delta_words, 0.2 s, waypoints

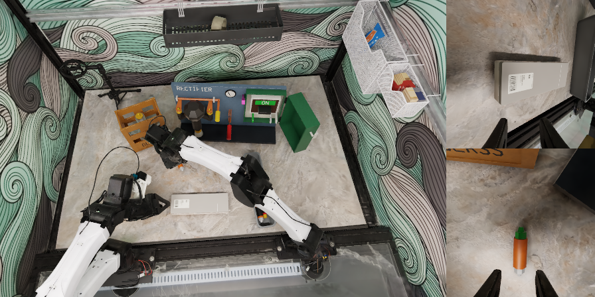R -183 923 433, -14 95 27, 88 -1 48, 33. L -211 896 245, 58 76 28, 78 -62 8, 35. Camera 992, -1 89 46, 100 1 0

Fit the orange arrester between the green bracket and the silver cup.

R left 1 down 18 away 1 cw 1 open 1 L right 0 close 1
